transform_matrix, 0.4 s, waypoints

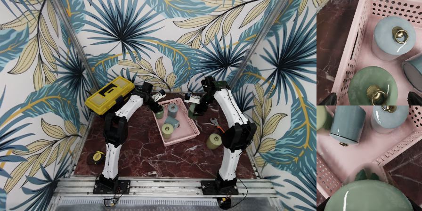R 407 -190 201, 12 27 -95, 95 -31 4, 79. L 490 49 129, 30 -54 -79, -86 -51 1, 88. Camera -97 59 880, 62 -1 -79, 0 -100 2
right matrix: 0.283 0.951 0.124 0.407 0.912 -0.306 0.274 -0.190 0.299 0.035 -0.954 0.201; gripper: 0.079
left matrix: 0.404 -0.863 0.305 0.490 -0.674 -0.506 -0.539 0.049 0.619 0.012 -0.785 0.129; gripper: 0.088

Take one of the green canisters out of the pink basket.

right matrix: 0.839 0.483 0.250 0.389 0.464 -0.875 0.134 -0.270 0.284 0.004 -0.959 0.230; gripper: 0.038
left matrix: 0.391 -0.874 0.289 0.488 -0.666 -0.485 -0.566 0.046 0.635 0.029 -0.772 0.131; gripper: 0.089
